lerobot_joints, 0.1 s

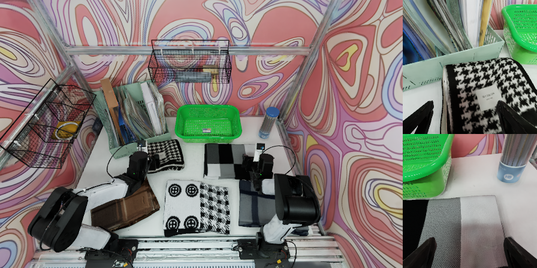R joints -5 95 27 41 -5 4, 401 -319 64, 89 2 -46, -3 -100 -10, 78. L joints -24 84 34 20 -24 -11, 383 204 114, 88 4 -47, 3 -100 -2, 78. Camera -116 -60 888, 63 0 -78, 0 -100 -1
{"right_j1.pos": -4.8, "right_j2.pos": 95.0, "right_j3.pos": 26.8, "right_j4.pos": 40.6, "right_j5.pos": -5.1, "right_j6.pos": 3.5, "right_grip.pos": 84, "left_j1.pos": -24.4, "left_j2.pos": 84.3, "left_j3.pos": 33.7, "left_j4.pos": 20.4, "left_j5.pos": -23.6, "left_j6.pos": -11.2, "left_grip.pos": 84}

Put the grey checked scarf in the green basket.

{"right_j1.pos": -7.8, "right_j2.pos": 92.9, "right_j3.pos": 29.8, "right_j4.pos": 33.7, "right_j5.pos": -10.1, "right_j6.pos": 4.0, "right_grip.pos": 80, "left_j1.pos": -30.3, "left_j2.pos": 88.3, "left_j3.pos": 40.8, "left_j4.pos": 12.4, "left_j5.pos": -27.2, "left_j6.pos": -19.9, "left_grip.pos": 80}
